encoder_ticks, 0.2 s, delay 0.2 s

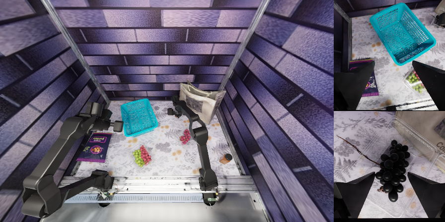R joints 18 137 115 -46 12 17, 532 -171 46, 41 -9 -91, -4 -100 8, 76. L joints -8 68 74 -64 0 0, 283 266 246, 51 -8 -86, -14 -99 0, 86. Camera -52 -69 795, 64 0 -77, 1 -100 0
2249,3605,3351,1523,2187,2244,76,1956,2825,2891,1315,2051,2051,86

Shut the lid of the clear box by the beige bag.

2193,3389,3110,1606,2086,2342,76,1956,2825,2891,1315,2051,2051,86
